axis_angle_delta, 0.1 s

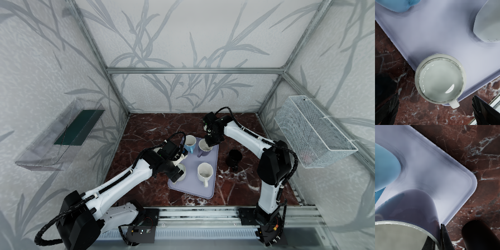R 362 -89 119, 16 5 -99, 35 -94 1, 6. L 207 129 119, 23 -24 -94, -76 -65 -2, 93. Camera -49 60 799, 64 0 -77, 0 -100 0

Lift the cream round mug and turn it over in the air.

right position: -1.1 -0.4 0.0; rotation: -0.49 0.85 -0.18 2.8; gripper: 0.0
left position: -0.5 0.0 -0.4; rotation: 0.04 0.79 -0.61 1.0; gripper: 9.4
